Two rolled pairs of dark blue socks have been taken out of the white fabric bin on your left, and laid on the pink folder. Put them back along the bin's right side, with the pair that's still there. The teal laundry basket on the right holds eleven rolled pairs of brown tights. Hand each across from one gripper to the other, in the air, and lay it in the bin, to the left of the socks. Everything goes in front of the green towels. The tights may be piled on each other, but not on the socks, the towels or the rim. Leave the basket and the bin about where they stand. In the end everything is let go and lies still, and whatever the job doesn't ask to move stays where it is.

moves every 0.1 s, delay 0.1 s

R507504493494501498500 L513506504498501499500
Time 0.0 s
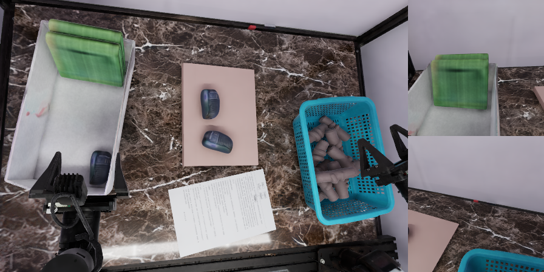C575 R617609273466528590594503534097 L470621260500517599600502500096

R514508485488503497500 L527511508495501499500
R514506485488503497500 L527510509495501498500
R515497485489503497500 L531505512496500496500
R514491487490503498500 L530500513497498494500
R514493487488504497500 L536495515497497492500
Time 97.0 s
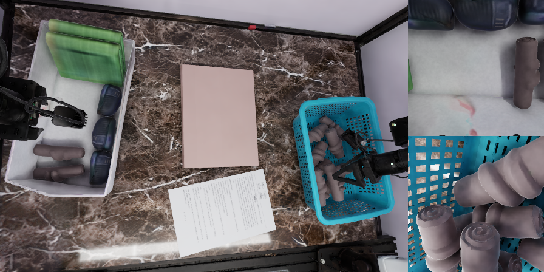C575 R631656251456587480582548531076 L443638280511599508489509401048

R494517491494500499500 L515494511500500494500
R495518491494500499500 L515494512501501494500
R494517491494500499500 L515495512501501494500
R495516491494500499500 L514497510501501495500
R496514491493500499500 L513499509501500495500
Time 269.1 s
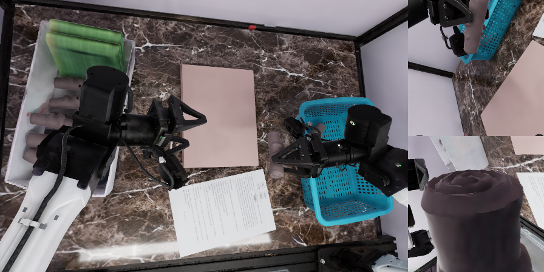C575 R561628257407531482536584459032 L522620271595530504475586457080

R473469504506494517490 L522502499503506491500
R479469503506495515490 L520504500502505493500
R480469503506496514490 L520504500502505493500
R481472501506495512490 L519505499502505494500
R483474501506496511490 L516505499501504495500
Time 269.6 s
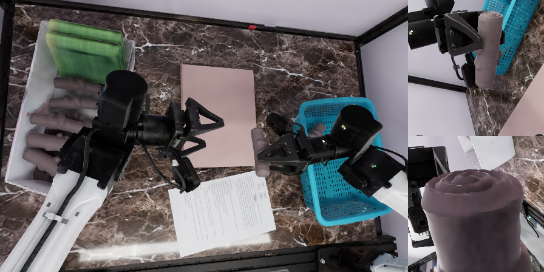C575 R552624257404520479527588460032 L529618270598522499479590463080

R487475501506496510490 L513506500501503496500
R488473502507497510490 L512507500500503496500
R489472502507496510490 L511509500500503497500
R489473502507496510490 L511510500500503497500
R489473502507496509490 L511510500500502497500
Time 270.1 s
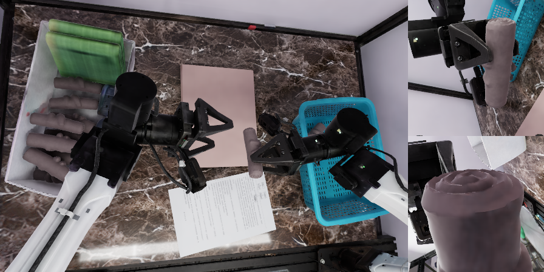C575 R548622257404516478524588459032 L533617270598518497482592466080

R491474503508497509490 L509509500
R494473503508497508490 L506510500
R496474502509498508490 L504510501
R498476503508498507490 L503511501
R498477502508498507490 L503511501
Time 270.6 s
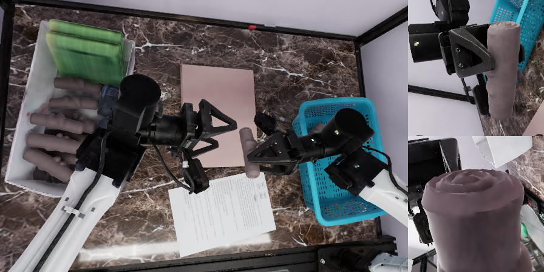C575 R546621257404514477523589459032 L534617269599517496483593467080

R498478502508498506490 L503512501
R498480502507498506490 L503511501
R499484502506499504490 L503507501
R500491500503499502490 L502502500
R501497500 L501498500
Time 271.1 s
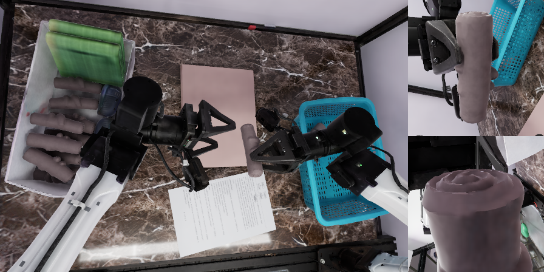C575 R546616257404510476518592465032 L535620270599516496483592465080

L500498500
hold
hold
L508499498501500497500
L516500497501500493500
L524501496501499489500
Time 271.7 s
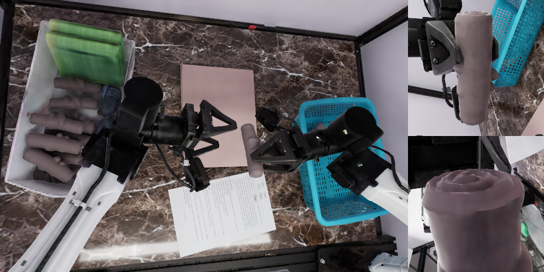C575 R546616257404510475519592466032 L536620269599514495485593466080

L527502498501498487500
L522498503501496488500
L518492507502494490500
L514487509503494492500
L513489509503494494500
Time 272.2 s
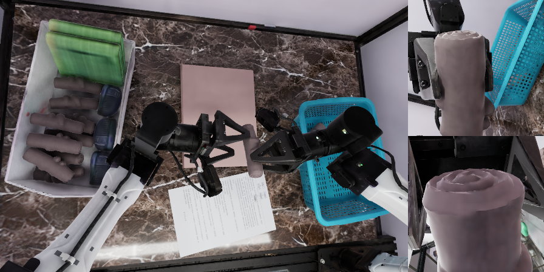C575 R546616257404511475519592465032 L545622266600503493495594465080

L512493508502494496500
L512496509501494497500
L511495510501494498500
L511494510501495498500
L510494511501495498500
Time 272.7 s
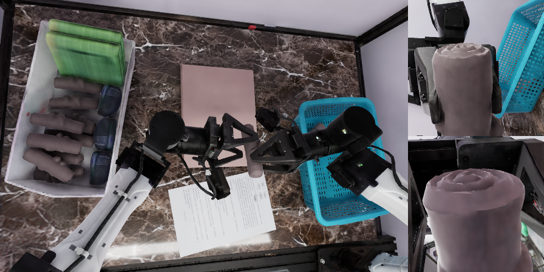C575 R546616257404511475519592465032 L549623265600501492496593465080

L508492511502495497500
L505491512502494497500
L504490512503494497500
L503490512503495498500
L503491511502495498500
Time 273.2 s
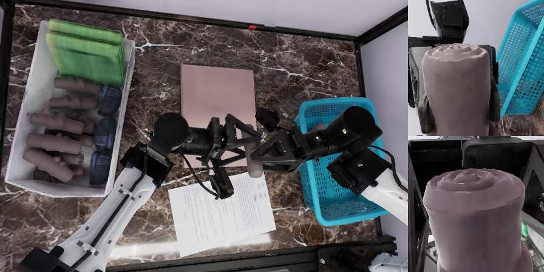C575 R546616257404511475519592465032 L550623265600500493498593464080

L503492511502495499500
L502493509502496499500
L501495507501497499500
L501498503
hold
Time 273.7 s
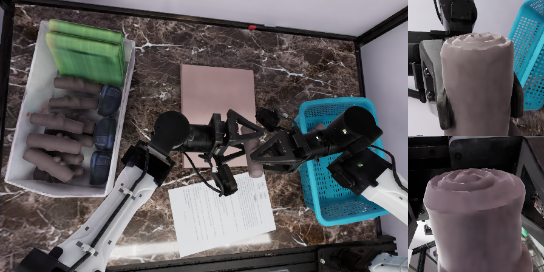C575 R546616257404511475519592465032 L551621268600499497500594466080

hold
hold
L500500499500501500460
L500500499500501500460
L500500499500501500460
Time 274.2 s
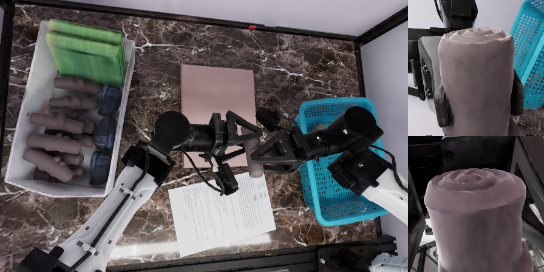C575 R546615257404510476518592466032 L551621268600499498500594465043

R500502499 L499499499501500500460
R500502499 L499499499501500500460
R500503499 L499499500501500500460
R500503500 L499499499501500500460
R500503500
R500503500
R500503500
R500503499
R500503499
R500503499
R500503500
R500503500
R500502500
R500502500
R500503499
R500502499
R500502500
R500502500499500500535
R500502500499500500535
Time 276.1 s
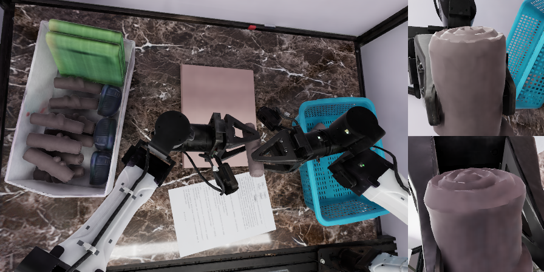C575 R546615257403510476518593467033 L551621268600499498500594465041

R500502499499500500533
R500502500
R500502500
R500502500
R500502500
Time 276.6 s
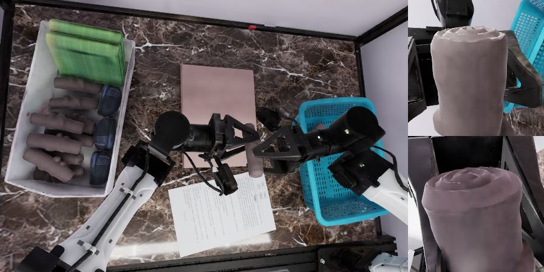C575 R546615257403510476518592465066 L551621268600499498500595468041

R500502500 L500498500
R500503500
R511505502501501498500 L486502503497499502490
R523506505500501496500 L471505506497498504490
R522505504500501496500 L472505505497498503490
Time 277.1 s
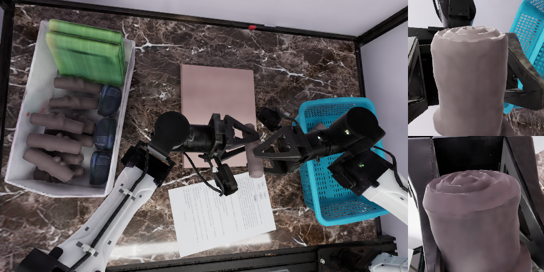C575 R546617257404511476519592466066 L550622267600500498499594465041

R527503505500503493500 L466506509497496506490
R528499503501504490500 L464510509495496510490
R528497500501504489500 L462515508494495513490
R530496503501506486500 L458516508492494515490
R531496507502508484500 L456520509491493517490
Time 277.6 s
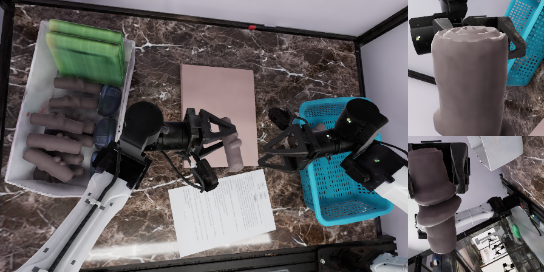C575 R556621260404521479527589463066 L535621272599509508494592460040

R526496506502507486500 L464523506490495515490
R528498505502507484500 L463525507489494517490
R529500505502508482500 L462523509489493518490
R524497504502507485500 L470515509492494515490
R526497504502507484500 L466510510492493516490
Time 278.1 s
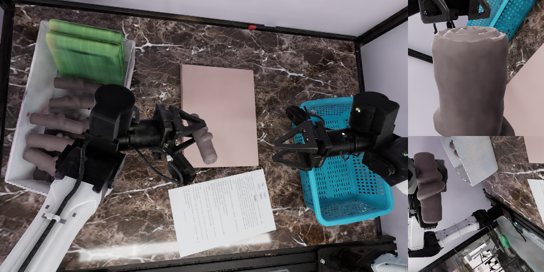C575 R565624263408538487540583460066 L520627274594529515483583447040

R528497503502508482500 L464511509491492517490
R531497506502509480500 L458513511490491520490
R534498507502510478500 L453514512489489521490
R535499506502510477500 L453516510488489522490
R535500505501510477500 L454518508486490522490
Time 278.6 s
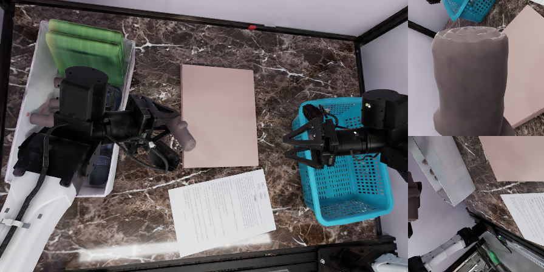C575 R573627266417556495552573455066 L506630279584550523475572435040

R535500504501510476500 L455520508485490522490
R536500504501511476500 L454522509484489522490
R536501505501511476500 L454529509483489523490
R537502505501511476500 L453534508481489523490
R538501506501511476500 L453533508481489523490
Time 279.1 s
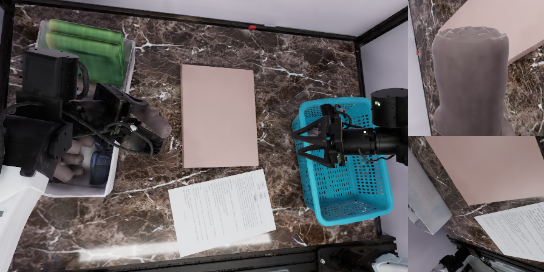C575 R583631269434575503564558450066 L490631283564572527471555422040

R538501506501511476500 L452531508482489522490
R539502506500512475500 L451531507482489522490
R539505506499512475500 L450531507482488522490
R539506506498513475500 L449532507482488522490
R540509507497513475500 L449532507482488522490
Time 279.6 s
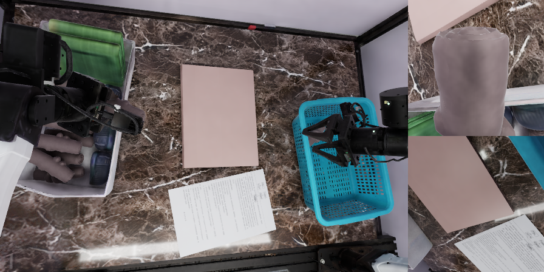C575 R593632272455588511571543445066 L473638287540589522472535411040

R532508504497511480500 L462527502485491516490
R532507504497511481500 L462528502485491515490
R533506504498511481500 L460528502485491515490
R530503504498510483500 L464525504487492513490
R532504505498510482500 L460530505486491514490
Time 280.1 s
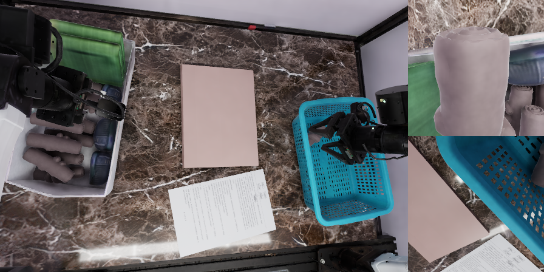C575 R601636274473595513573529438066 L460643291520597516478520404040

R533504505498510482500 L459533502485491514490
R533503505499510482500 L460532504486491514490
R535503504499510481500 L459538504487492512490
R535502504499509482500 L462539501489494509490
R533501504499509483500 L467538500490496507490
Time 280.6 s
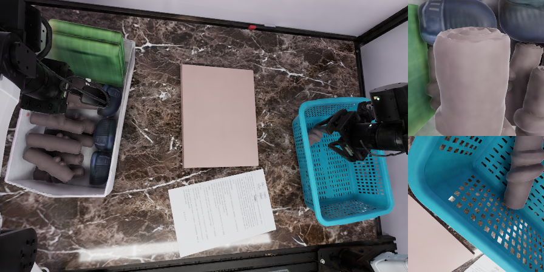C575 R608639276489598514572517432066 L446652294504600507486508401040

R531500504499508485500 L472534501492497505490
R525499502499507488500 L481529500493499503490
R525498502499506488500 L488524499494501502490
R525498502499506488500 L493519498496502501490
R526498502499506488500 L495517496496502500490
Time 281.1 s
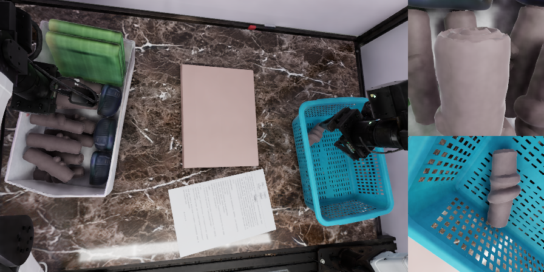C575 R614641277499599514570511429066 L440657294500600503490503401040

R526498502499506488500 L496517495495502500490
R524497501499506489500 L496514494496502500490
R523497501499506489500 L495512495497502500490
R522497501499506490500 L495511494497502500490
R522497501499506490500 L495508495
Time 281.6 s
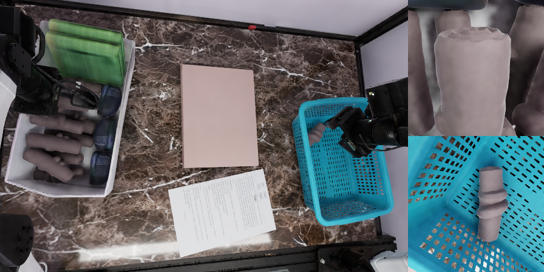C575 R618642279506599514568506427066 L440660292500600501490501400040

R520496500499505491500 L495504497
R517495499499504492500 L496502497
R514494499499503493500 L496501496
R513494498499503494500 L496501496
R513494498499503494500 L496501496
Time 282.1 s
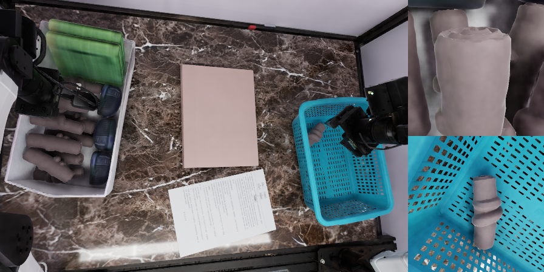C575 R620643279509599514567504426066 L440661292500600501490501401040

R513494498499503494500 L497500497
R511494498499503495500 L499500497
R508497498499502496500 L500500497
R504499498 L501500498
R502501498 L501499498
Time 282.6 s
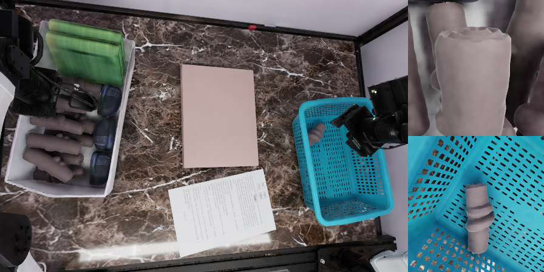C575 R623641279515598513565500424066 L439661292500600501488501401040

L501499498
L501500498
L501500498
L501500498
L501499498
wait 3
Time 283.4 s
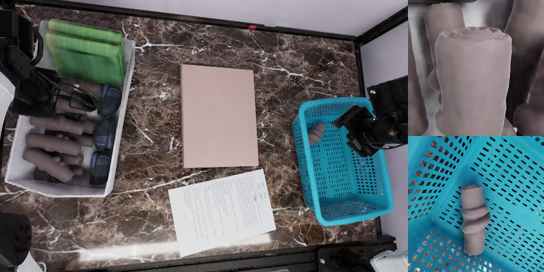C575 R623641279515598512565499424066 L439661292500600500488500401040

hold
hold
R500508503502500499510 L500500500500500500514
R501517504503499498510 L500500500500500500511
R504529506504499496507 L500500501500500500511
R507535507506498494500
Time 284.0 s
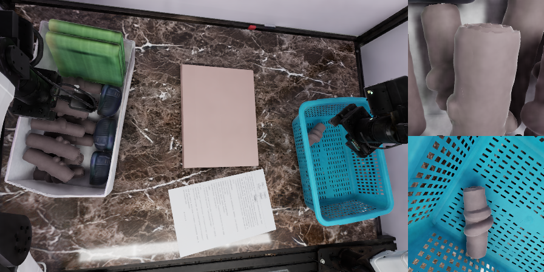C575 R624646279516598512565499424076 L439661291500600499488499401051

R508537512509498492500 L503486501502500499500
R508537515512497490500 L505472499503500498500
R508532517513497491500 L510460494504500495500
R506528518513496491500 L514452491506500491500
R503523517512496493500 L517454489506500489500
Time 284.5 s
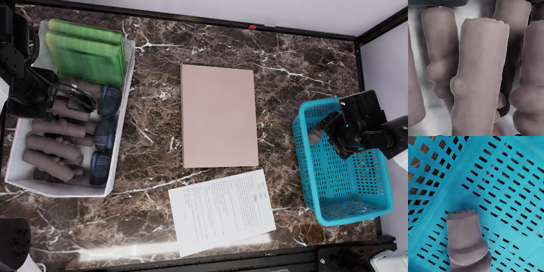C575 R628662281525595519565498424076 L440653289501600500488500401051

R501516514509496494500 L515468493505500490500
R501515510506497496500 L516477495503500490500
R501515508503497496500 L514484497502500491500
R502518504501497496500 L514485498502500491500
R503520501500497496500 L513483499504500492500
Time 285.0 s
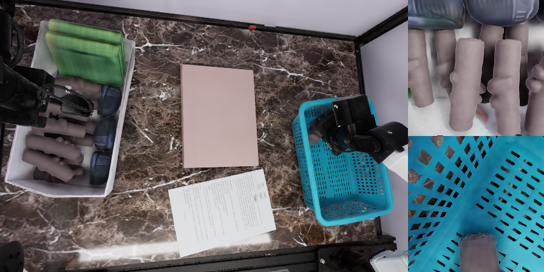C575 R628666285527592527566503425076 L444643285509600503488504401051

R503518500499498497500 L512483500504500493500
R503514500499498497500 L511484501504500493500
R503512501500498497500 L510488502504500494500
R503512500499498497500 L509490503503500494500
R504512499499498497500 L509491503503500494500
